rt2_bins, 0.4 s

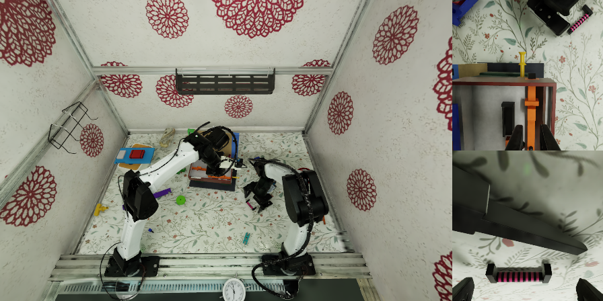R 253 -193 27, -21 26 -94, -81 -59 1, 88. L 336 -48 173, 11 -34 -93, -98 12 -16, 15. Camera -130 -64 879, 64 0 -77, -1 -100 0

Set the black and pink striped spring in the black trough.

0 127 129 124 128 129 128 11 128 128 128 128 128 128 216
